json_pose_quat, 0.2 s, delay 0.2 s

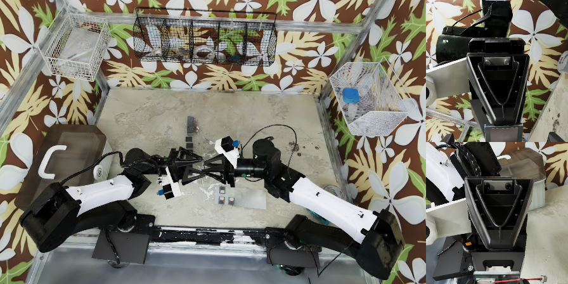R 135 21 276, 0 98 -19, 96 -5 -27, 28. L 138 42 274, 0 -99 16, -27 -16 -95, 65. Camera -169 -16 926, 52 3 -85, 9 -100 2
{"right": {"position": [0.135, 0.021, 0.276], "rotation": [0.508, -0.614, -0.466, -0.385], "gripper": 0.028}, "left": {"position": [0.138, 0.042, 0.274], "rotation": [0.102, 0.088, -0.641, 0.756], "gripper": 0.065}}

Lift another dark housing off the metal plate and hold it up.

{"right": {"position": [0.135, 0.021, 0.277], "rotation": [0.508, -0.613, -0.466, -0.386], "gripper": 0.015}, "left": {"rotation": [0.102, 0.087, -0.641, 0.756], "gripper": 0.061}}
